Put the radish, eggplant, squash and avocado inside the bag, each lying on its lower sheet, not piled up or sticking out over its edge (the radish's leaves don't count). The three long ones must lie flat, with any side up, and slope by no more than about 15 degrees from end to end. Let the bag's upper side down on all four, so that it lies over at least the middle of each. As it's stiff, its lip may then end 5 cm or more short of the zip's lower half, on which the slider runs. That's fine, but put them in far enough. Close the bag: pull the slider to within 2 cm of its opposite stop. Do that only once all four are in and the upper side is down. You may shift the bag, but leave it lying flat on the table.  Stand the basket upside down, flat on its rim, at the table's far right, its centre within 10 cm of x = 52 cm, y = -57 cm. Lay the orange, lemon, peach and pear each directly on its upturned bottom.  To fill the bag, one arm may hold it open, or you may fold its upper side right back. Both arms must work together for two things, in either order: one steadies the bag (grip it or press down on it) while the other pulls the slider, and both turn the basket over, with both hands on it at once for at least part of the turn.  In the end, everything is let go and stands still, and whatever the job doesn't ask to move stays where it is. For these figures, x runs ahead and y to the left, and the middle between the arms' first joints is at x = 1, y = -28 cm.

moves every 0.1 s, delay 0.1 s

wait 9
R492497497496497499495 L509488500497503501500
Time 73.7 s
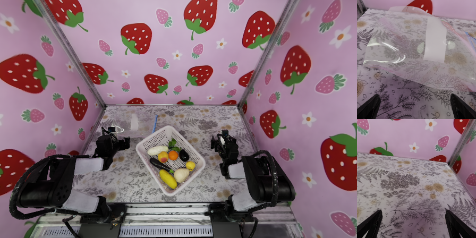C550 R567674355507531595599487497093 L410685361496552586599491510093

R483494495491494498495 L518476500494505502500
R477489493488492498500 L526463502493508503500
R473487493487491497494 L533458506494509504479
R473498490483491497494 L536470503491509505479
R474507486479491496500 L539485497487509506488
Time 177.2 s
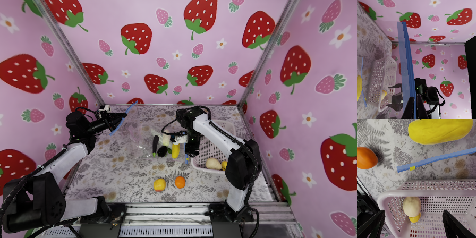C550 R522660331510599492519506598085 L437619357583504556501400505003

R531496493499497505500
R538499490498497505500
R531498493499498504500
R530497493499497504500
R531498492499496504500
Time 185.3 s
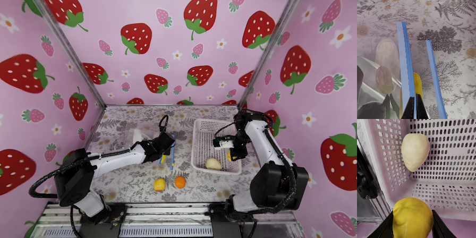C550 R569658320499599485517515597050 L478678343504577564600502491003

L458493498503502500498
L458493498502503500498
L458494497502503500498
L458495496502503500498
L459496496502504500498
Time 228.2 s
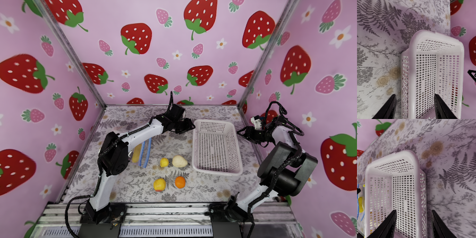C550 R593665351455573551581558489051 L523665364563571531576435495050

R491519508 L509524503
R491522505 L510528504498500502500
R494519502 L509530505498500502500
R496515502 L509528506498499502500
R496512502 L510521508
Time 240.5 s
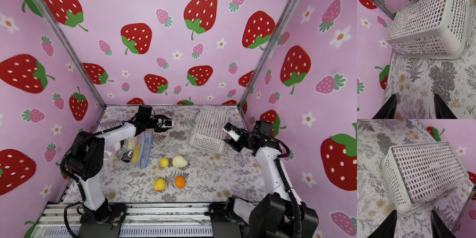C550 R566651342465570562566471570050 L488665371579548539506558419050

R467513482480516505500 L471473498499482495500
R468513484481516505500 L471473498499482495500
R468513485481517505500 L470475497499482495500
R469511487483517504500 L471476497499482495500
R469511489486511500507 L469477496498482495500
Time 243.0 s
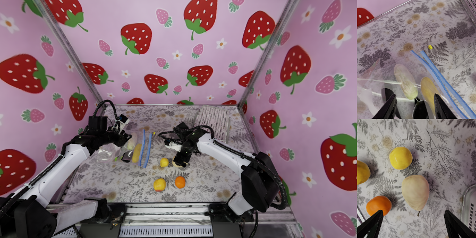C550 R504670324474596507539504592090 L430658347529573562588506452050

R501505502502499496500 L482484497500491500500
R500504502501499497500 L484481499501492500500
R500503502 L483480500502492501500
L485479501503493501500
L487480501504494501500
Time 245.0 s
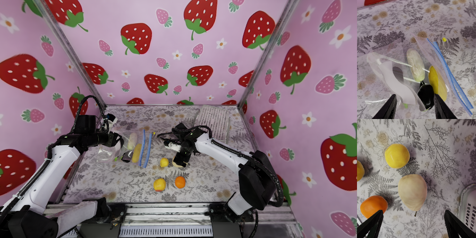C550 R504672325478597508538501593091 L419654343519578560595500470050

L500499502
L500499502
L500500502
hold
hold
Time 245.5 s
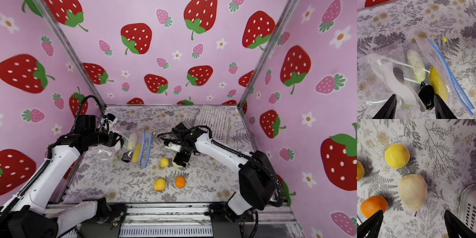C550 R504672325478597508538501593091 L419653343519577561595501469050

hold
hold
hold
R498509500500493501500
R496518500500485501500
R494531500500484500500
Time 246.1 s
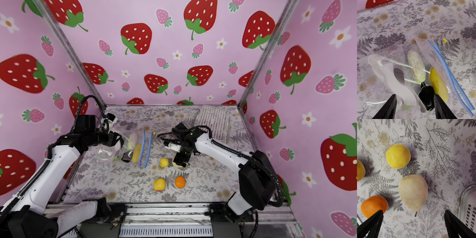C550 R503672325477597508535501594091 L419653344519577561595501469050

R494545499500485499500
R496549499499490499500
R496546500500494500500
R495534503501497501500
R495528503
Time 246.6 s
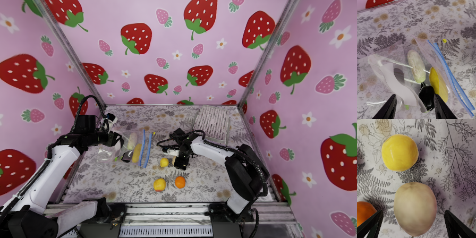C550 R501685325477597504523502597091 L419653344519577561595501469050

R497519502501499501495
R499515499500499500495
R501512497499499499490
R502511496499499499490
R503511495498499498490
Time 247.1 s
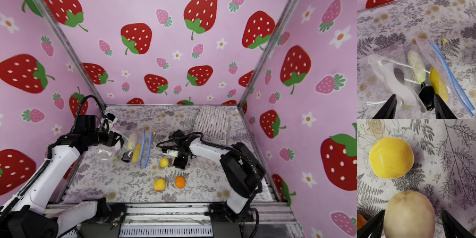C550 R500688327475597506522500597080 L419653344518577561595501469050

R503511495498499498490
R506488494498499498490
R508464495499499499490
R508441496500499500490
R505422500502500501490
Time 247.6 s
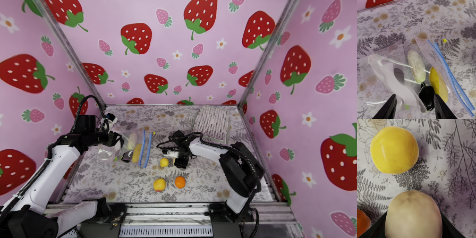C550 R501687325478597503521502598065 L419653344519577561595501469050

R504417499502500501490
R507421495499500500490
R512449491497500498495
R513473489496501497495
R513489488497501497495
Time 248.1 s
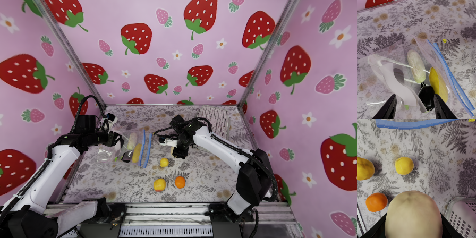C550 R499662328474596506520499598062 L419653344519577561595501469050

R510491492498501498505
R506490496
R506489498
R504489499
R502490501
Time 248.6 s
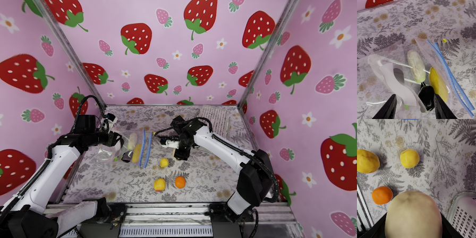C550 R502661325478597502520503598062 L419653344519577561595501469050

R500493503
R500497504
R500500503
R500502501
R500502501
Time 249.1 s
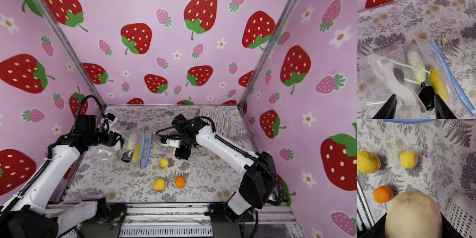C550 R502659325476597504521501598062 L419653344519577561595501469050

R500502501
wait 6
R510498510500504500500
R521494521500509500500
R530491529500512500500
R522493520500508499500
R521495517499507499500
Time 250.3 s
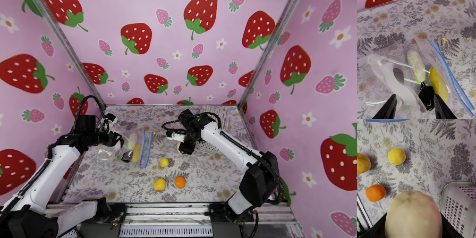C550 R509656332476597508531500595062 L419653343519577561595501469050

R523496517497508498500
R528494523497510499500
R523496518498508499500
R522498516498508499500
R523498517497508499500
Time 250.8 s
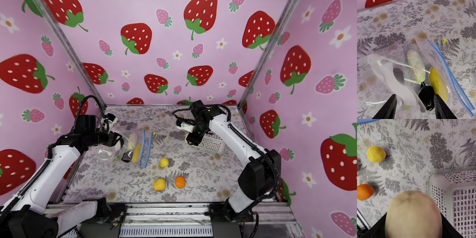C550 R519652341477597512544499590062 L419653343519577561595501469050

R527496524497510499500
R522498518498508499500
R522499516498508499500
R523500517498509500500
R528499525499512500500
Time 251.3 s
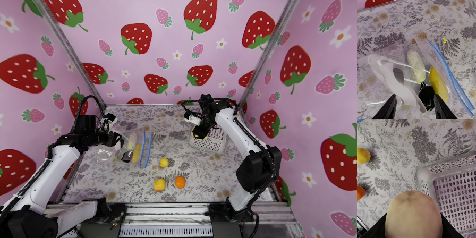C550 R529650349479597515556499583062 L419653343519577561595501469050

R523501519499510500500
R522503518499511500500
R523503520499512500500
R528503528500515500500
R523504522500512500500
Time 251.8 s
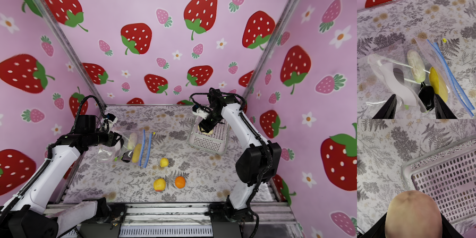C550 R539649358481596520567498574062 L419653343519577561595501469050

R523505521500512500500
R523503524501513500500
R528502531502515501500
R523503524501512500500
R524505524501513500500
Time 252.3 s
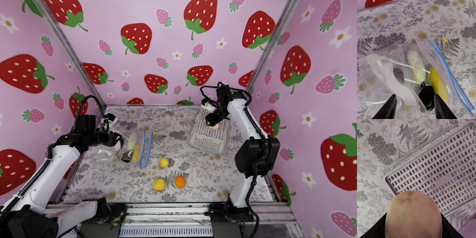C550 R551649367484596524579498561062 L419653343519577561595501469050

R524503526501513500500
R529503532502516500500
R524504524501513500500
R525507521500514500500
R525507523500515501500
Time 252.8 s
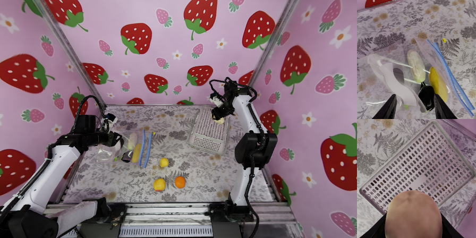C550 R561649377488595529588497547062 L419653343519577561595501469050

R525506526501516501500
R523522521495513500500
R518536513489509500500
R510539508487506500500
R505537501489504500500
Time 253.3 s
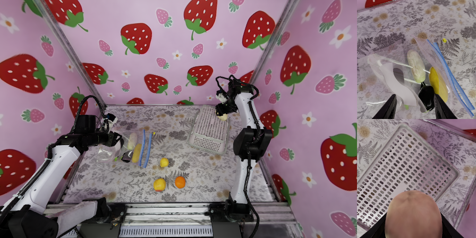C550 R570654386491595529594498534062 L419653343519577561595501469050

R502530496493502500500
R501517495497502500500
R501510498
R502502500501501499521
R502503500501501499521
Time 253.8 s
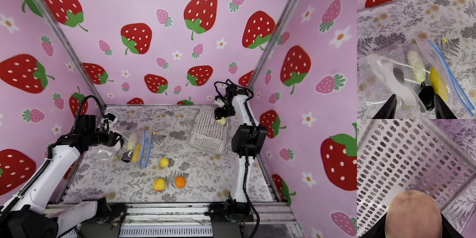C550 R570663385491597521595501532066 L419653343519577561595501469050

R501502500501501500513
hold
R503474497504501499500
R504450494506501499500
R492438483509500498500
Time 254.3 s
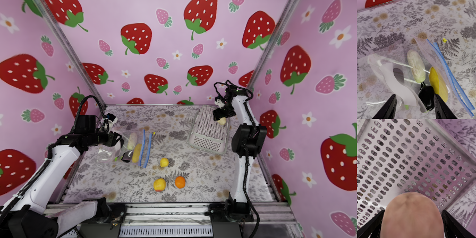C550 R570664385491597521595501532082 L419653343519577561595501469050

R480435473511499497500
R469458461506499497500
R462476465504498497500
R461493471502498497500
R473502483
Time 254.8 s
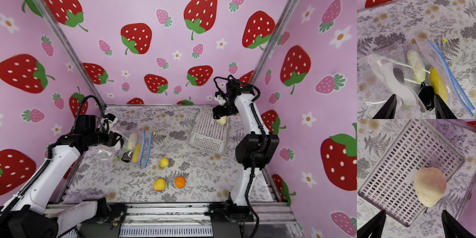C550 R563646373494596528594496533082 L419653343519577561595501469050

R476502483501500498500
R475498481502500498500
R469495474502500497500
R473491480503500498500
R473492480503500498500
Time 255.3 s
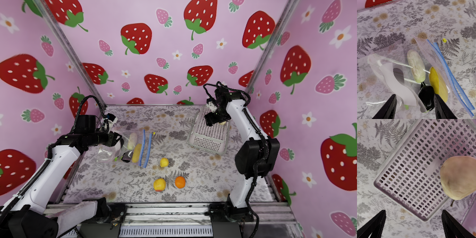C550 R551649364495597524593495536082 L419653343519577561595501469050

R474497478502501498500
R471501471501500497500
R475498477
R475496478502500498500
R475497478502501497500
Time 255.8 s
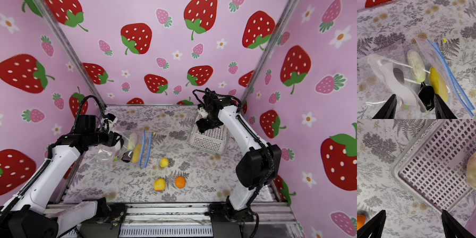C550 R540649354496597523592494539082 L419653343519577561595501469050

R472500471501501497500
R476500476
R478500476500501498500
R478501475500502497500
R474504469499501496500
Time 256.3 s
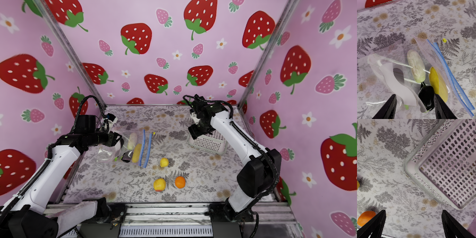C550 R530649346498597523591492541082 L419653343519577561595501469050

R478504472499500497500
R480504473500501497500
R481506472501502497500
R477508468501502496500
R480505474502501497500
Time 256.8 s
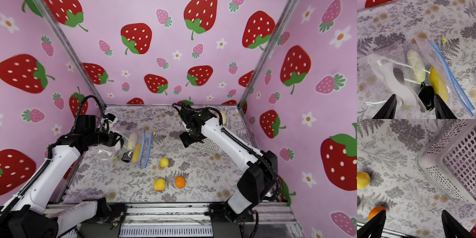C550 R519652335501598521590490543082 L419653343519577561595501469050

R481506477502502498500
R481508476503503498500
R477510472503502498500
R480507477503501498500
R480507479503502498500
